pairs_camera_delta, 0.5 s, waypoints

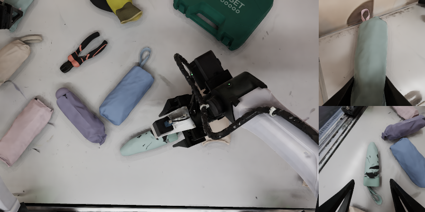R 28 57 660, -61 41 68, -38 -90 20, 77. L -439 -283 788, 25 -35 90, 90 42 -9, 53. Camera 737, 0 -21 -98

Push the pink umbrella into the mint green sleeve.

R: position x=-1 y=+0 z=+0 rotation rx=-0.1 ry=+0.4 rz=-0.2 grip=-1 | L: position x=+1 y=+4 z=+2 rotation rx=-0.5 ry=+0.4 rz=+0.3 grip=+23
